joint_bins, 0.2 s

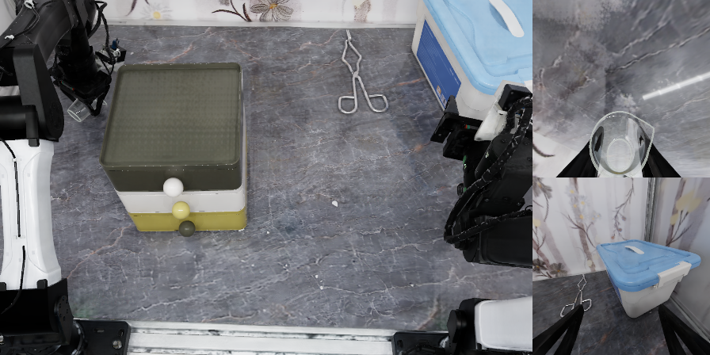R joints -5 77 12 61 6 5, 358 -348 175, 98 -18 -8, -18 -98 -7, 95. L joints 6 149 134 -79 -7 35, 477 381 22, -9 14 -99, -51 -86 -8, 44. Camera -146 -26 773, 52 3 -85, 4 -100 -1

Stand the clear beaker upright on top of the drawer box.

128 128 128 128 128 128 255 130 117 121 132 135 132 108
